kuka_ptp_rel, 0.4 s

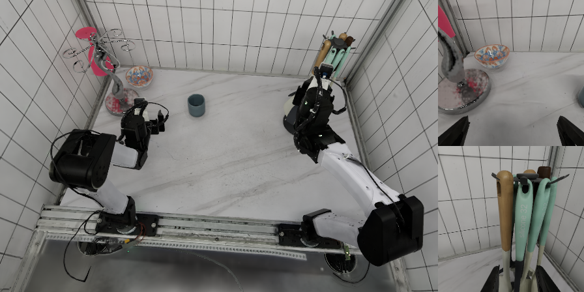R joints 22 67 49 15 41 0, 384 -271 324, 94 -34 -4, -33 -94 3, 34. L joints -6 90 20 55 -13 -1, 392 299 105, 96 12 -26, 11 -99 -4, 93. Camera -190 8 867, 51 1 -86, 6 -100 3

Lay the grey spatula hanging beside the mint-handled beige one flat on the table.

R: PTP_REL {A1 -3.71, A2 9.70, A3 7.27, A4 2.59, A5 0.31, A6 -0.60}
R: GRIP(33.6)
